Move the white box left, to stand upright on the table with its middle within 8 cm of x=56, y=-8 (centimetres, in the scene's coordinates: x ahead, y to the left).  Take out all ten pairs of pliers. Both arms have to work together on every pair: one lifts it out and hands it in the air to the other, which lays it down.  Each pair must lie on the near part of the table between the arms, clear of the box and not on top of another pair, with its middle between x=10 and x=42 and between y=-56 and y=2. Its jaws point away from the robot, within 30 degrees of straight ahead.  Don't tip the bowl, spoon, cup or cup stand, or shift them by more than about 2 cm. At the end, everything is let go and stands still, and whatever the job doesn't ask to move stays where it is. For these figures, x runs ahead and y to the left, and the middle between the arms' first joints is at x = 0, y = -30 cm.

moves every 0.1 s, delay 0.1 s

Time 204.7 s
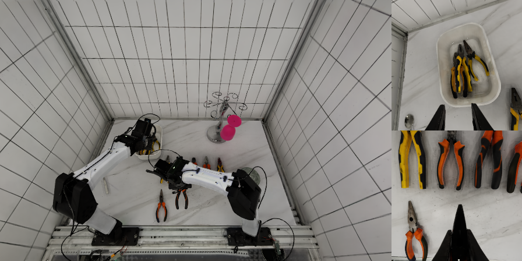C550 R484702328501597523599496510018 L432679384481576562596529495031

R489534478493493490490 L489521511486493486500
R494533486495496493490 L490521508487493487500
R496529492497498496490 L492520504487494488500
R498527496498499497490 L492518503488494489500
R502528496498499496490 L493516502489495491500
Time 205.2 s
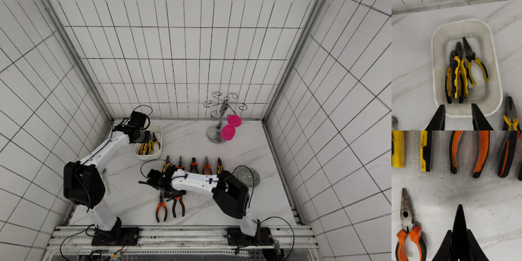C550 R480711324504598519599492515018 L428683391489585552599513501031

R504528495498499495490 L494515500490496492500
R504525495498499495490 L495513498492497494500
R504522495498499495490 L495513497492497495500
R504521495498499495490 L494513498492496495500
R505522494498499495490 L493513500492496495500
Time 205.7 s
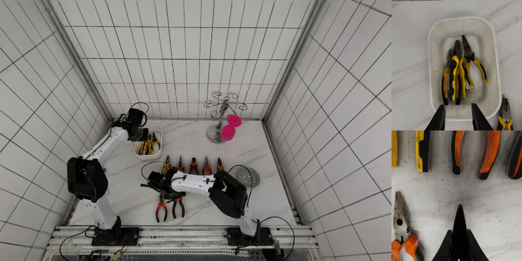C550 R480716324504598520599493516018 L427685393494588547600506503031

R506523494498499495490 L492513500492496495500
R506522494497499495490 L493513497493496496500
R506518494497499495490 L495511495494497497500
R505515495498499495490 L496510494494498498500
R506514495498500494490 L496509494494498499500
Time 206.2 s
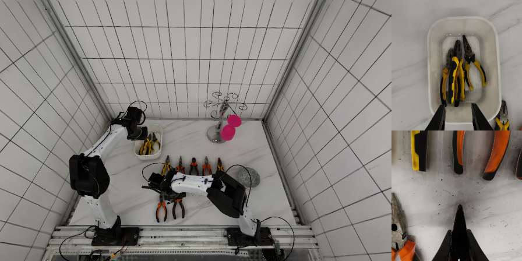C550 R480719324504598519598493516018 L426686394496589545600501506031

R507514494498500494490 L495509495495498499500
R507514494498500494490 L495509495495498500500
R507511495498500495490 L496509495496499500500
R506506496499500496490 L497507496497499500500
R505502498 L499503498
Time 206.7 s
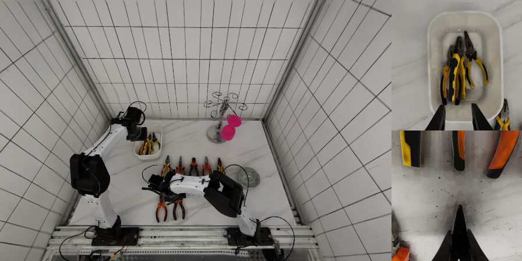C550 R480722323507598518598490517018 L425688394496591541600501507031

R503500499 L500502498
R503500499
R502500500
hold
hold
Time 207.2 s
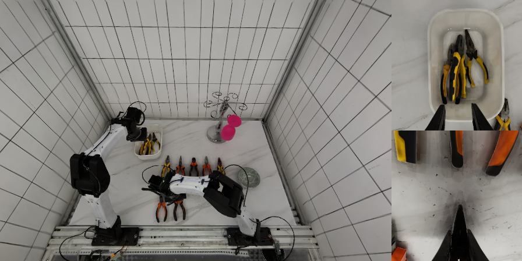C550 R481722323508598518598489517018 L425688393496591541600501508031

hold
hold
hold
hold
hold
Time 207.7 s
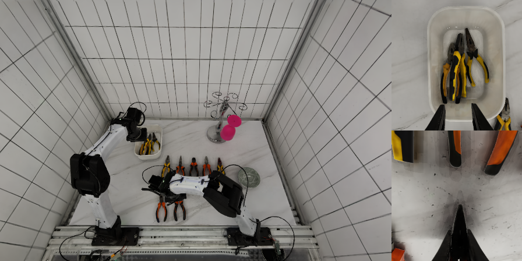C550 R481722323508598518598489516018 L425689393496591540600501508031

hold
R499499500500500501518 L497506502498501496500
R499499500500500501518 L495514502496502493500
R499499500500500500516 L491527504491502486500
L489539504488504482500
R499491500501500502500 L492545505487505480500
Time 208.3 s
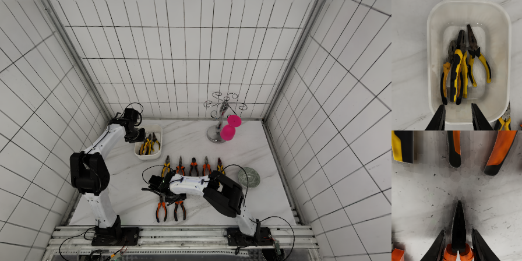C550 R481722323509598518598488516034 L421696393504594533599492510031

R498483501502500504500 L497542506489507480500
R498482501502500505500 L503524507494507484500
R498468501504500508500 L510519509498507489500
R498458501505500510500 L514517510501506493500
R499463500504500508500 L513513510502505495500
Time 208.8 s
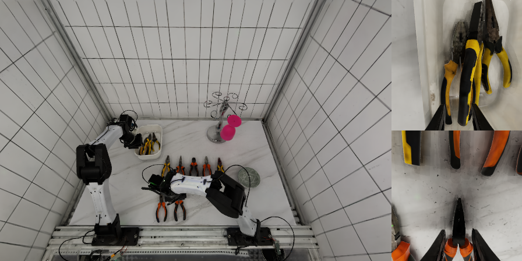C550 R480716323504598520598493516034 L419712394521595521597476510031

R501467500504500507500 L510512509502504497500
R502474499503500506500 L508511506502503498500
R502474500503500506500 L508511505501503499500
R501474500503500506500 L508512503500503499500
R501477500503500505500 L507512502
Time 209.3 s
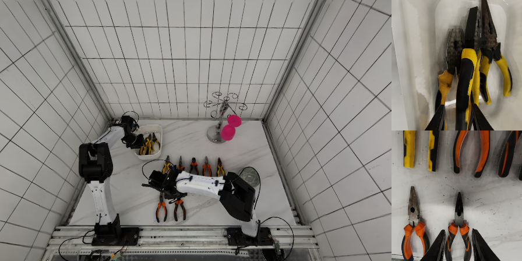C550 R480706323497597523599499516034 L421715397523594524596474508031

R501483500502500504500 L505510500
R500485500502500504500 L504508500
R500483500503500504500 L503507499
R499481501503500505500 L503507498
R499480501503500505500 L503507498
